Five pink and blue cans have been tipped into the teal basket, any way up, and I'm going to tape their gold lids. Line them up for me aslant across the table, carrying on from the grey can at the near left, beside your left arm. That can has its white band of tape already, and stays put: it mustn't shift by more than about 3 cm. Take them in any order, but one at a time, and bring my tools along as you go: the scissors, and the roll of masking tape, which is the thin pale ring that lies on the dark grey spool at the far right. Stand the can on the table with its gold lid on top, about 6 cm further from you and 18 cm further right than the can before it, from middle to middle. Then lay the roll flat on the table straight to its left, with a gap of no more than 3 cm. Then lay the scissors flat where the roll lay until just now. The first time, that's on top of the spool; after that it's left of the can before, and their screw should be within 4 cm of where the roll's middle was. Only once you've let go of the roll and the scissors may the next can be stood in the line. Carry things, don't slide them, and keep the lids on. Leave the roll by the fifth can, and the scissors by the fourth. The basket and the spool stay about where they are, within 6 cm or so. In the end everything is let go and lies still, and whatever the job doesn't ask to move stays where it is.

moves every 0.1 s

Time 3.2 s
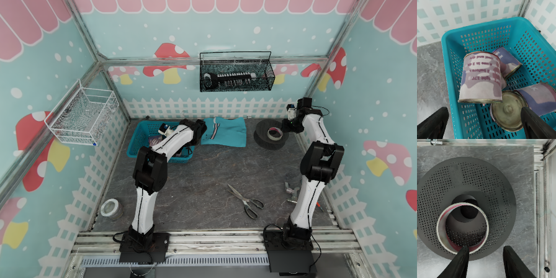C552 R613687416499589546600500501036 L452682384428562531538498593085

L498500497
L499500498
L498500499
hold
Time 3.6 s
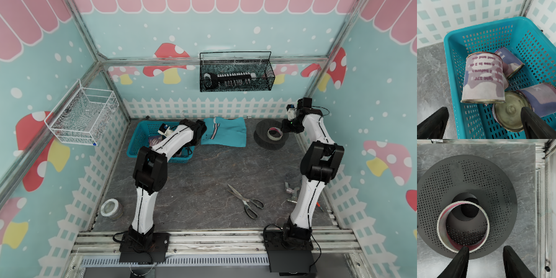C552 R613687415499589545600500502036 L451682384427562530537499593085

hold
hold
hold
hold
hold
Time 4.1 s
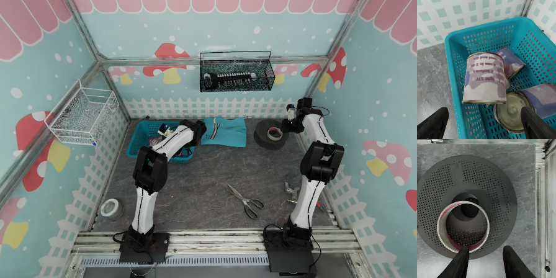C552 R613687415499589545600500502036 L451682383427561530538500593085

hold
hold
L494505502
L487511503500499500500
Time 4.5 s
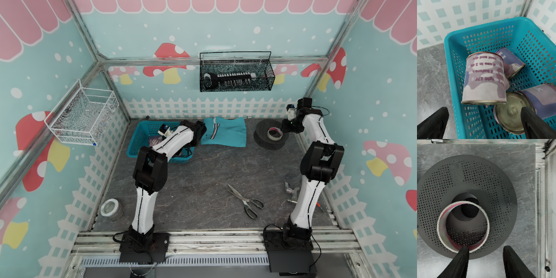C552 R613687415499589545600500502036 L451684383426561529538501593085

L485511504
L485505507
L487502508503500498500
L489502507503500498500
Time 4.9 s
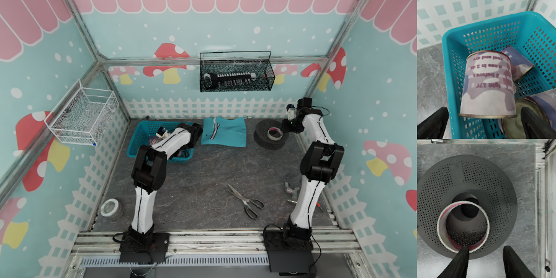C552 R613687415499589545600500502036 L446689384425561527537503593085

L489500507503500498500
L489497508503500498500
L489497508503500498500
L488497508503501498500
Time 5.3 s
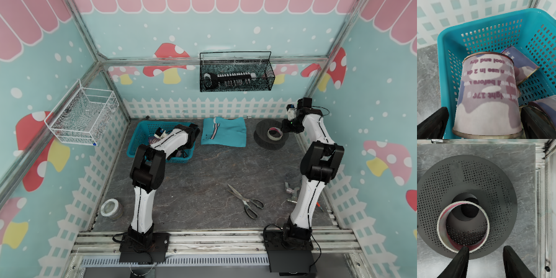C552 R613687415499589545600500502036 L443692385425561527537504593085

L488498507503501498500
L488497508504501498500
L490497508504500498500
L491496508504500498500
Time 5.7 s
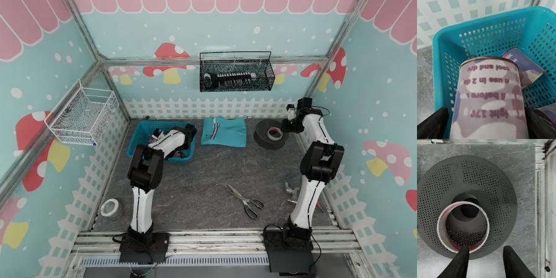C552 R613687415499589546600500502036 L440694386426561527537503593085

L492495507504500498500
L492496507503500499500
L491496506503500499500
L491498505
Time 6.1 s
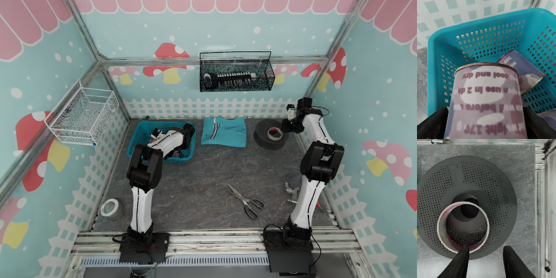C552 R613687415499589546600500502036 L438695388425560528537502593085

L493497504
L495496503
L497496502501500497500
L497496501501500497500
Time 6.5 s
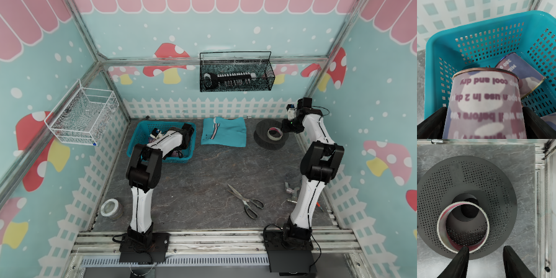C552 R613687415499589546600500502036 L437695388425559529537502593085

L498496501501500497500
L498496501501499497500
L499496501501499497500
L500496501501500497500
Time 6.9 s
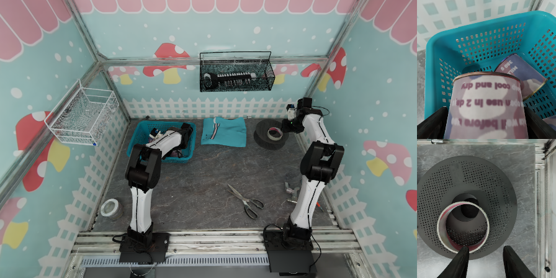C552 R613687415499589546600500502036 L436695388425560528537502593085

L501496501
L501497501
hold
hold
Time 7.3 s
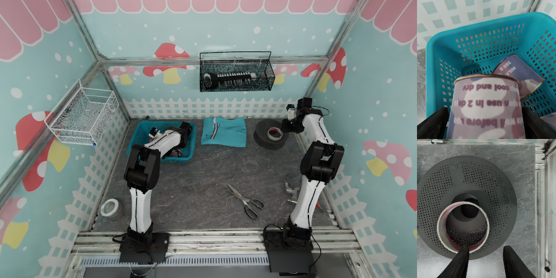C552 R613687415499589546600500502036 L437694388427561529537500593085

hold
hold
L500501501500500501460
L500501500500500501460
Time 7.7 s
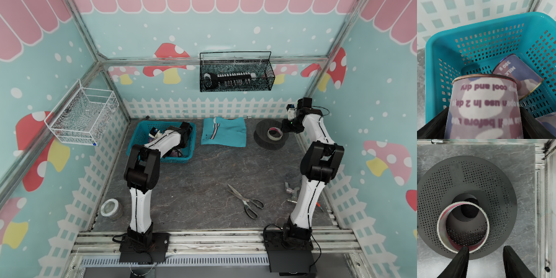C552 R613687415499589546600500502036 L437694389427561529537500593074

L500501500500500501460
L500501500500500501460
L500501500500500501460
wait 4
L500488500498502501490
L500476500495504501490
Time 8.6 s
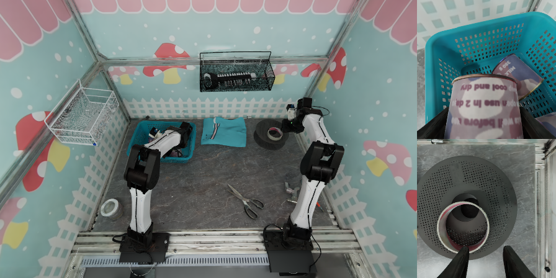C552 R613687415499589546600500502036 L437693389427561529538501593074

L500469498489509501490
L500464497486513501490
L500467489482517500490
L499470484480518500490
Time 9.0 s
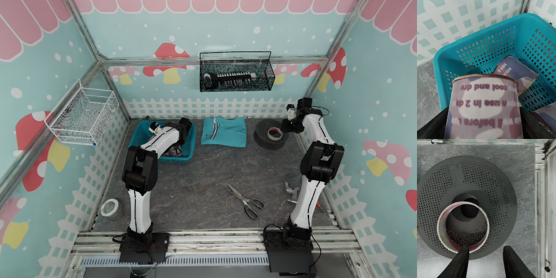C552 R613687415499589546600500502036 L437686388429564530548514587074

L499474480479519499490
L500479478478519499490
L500483476477519499490
L500488473477519500490
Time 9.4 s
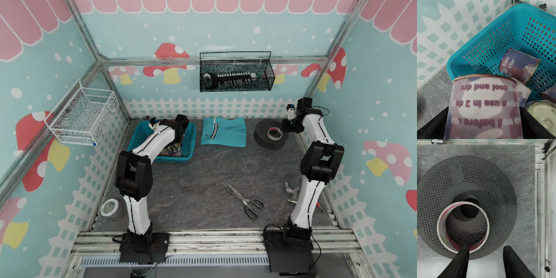C552 R613687415499589546600500502036 L437680383434569529562529573074

L500491471477519500490
L500492470477519500490
L500491471477519499490
L501492471477520499490
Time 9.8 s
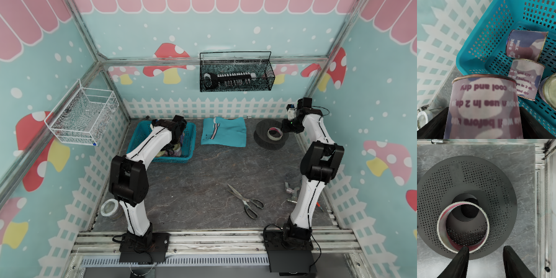C552 R613687415499589546600500502036 L437677376437574526573544553074

L501494470477520499490
L501496469477519499490
L501497469478519499490
L502499469478519499490
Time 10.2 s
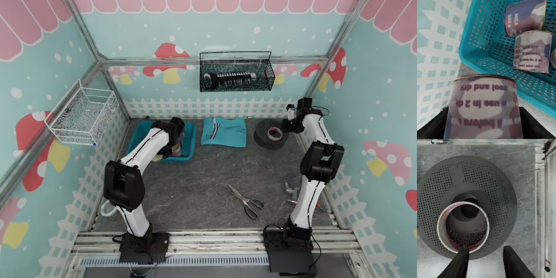C552 R613687415499589546600500502036 L437677368441578521580553529074

L502501469478519499490
L503502470478520498490
L503504471478520498490
L504505471478520498490
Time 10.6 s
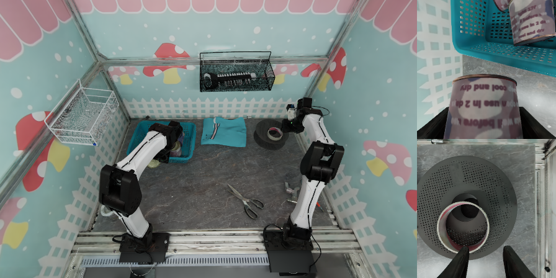C552 R613687415499589546600500502036 L436678360443581514582557502074

L504506471478519498490
L504508471478519498490
L504510472478519498490
L505511472478520498490
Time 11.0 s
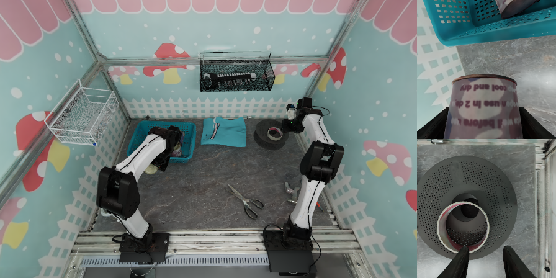C552 R613687415499589546600500502036 L436681353444583507580556476074

L505511474478520498490
L505512475479520498490
L505512475479519498490
L505513475478519498490
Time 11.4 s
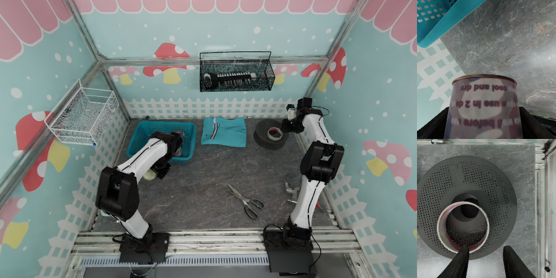C552 R613687415499589546600500502036 L436686347444583500572549451074

L505513476478519497490
L504514476478519498490
L504514476478519498490
L504515476478519498490
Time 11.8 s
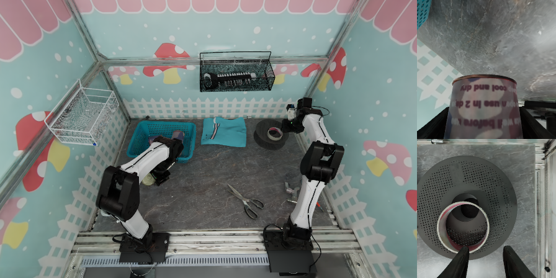C552 R613687415499589546600500502036 L436691341443582493561537430074

L505515477478519497490
L505516478478518498490
L505517479478518498490
L505519479477518498490
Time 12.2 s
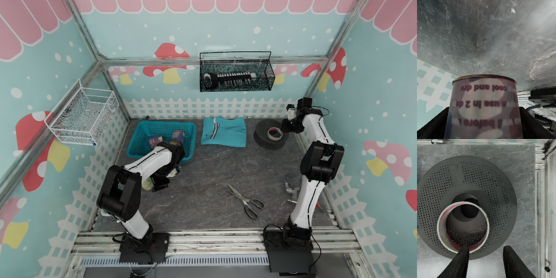C552 R613687415499589546600500502036 L436695336440579488547523415074

L504523478476518498490
L504525477476518498490
L504518482482513498490
L504518487488508498490
